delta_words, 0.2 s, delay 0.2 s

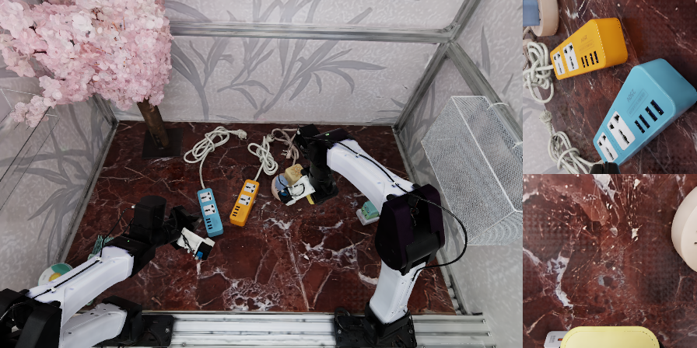R 178 725 433, 10 99 7, -36 -2 93, 42. L -160 759 367, 53 61 59, -40 79 -46, 0. Camera 854, 2 82 57, 100 -2 0

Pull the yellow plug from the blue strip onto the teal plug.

R right 86 up 13 near 2 tipaway 6 cw 1 tipright 17 close 13 L right 0 tipaway 0
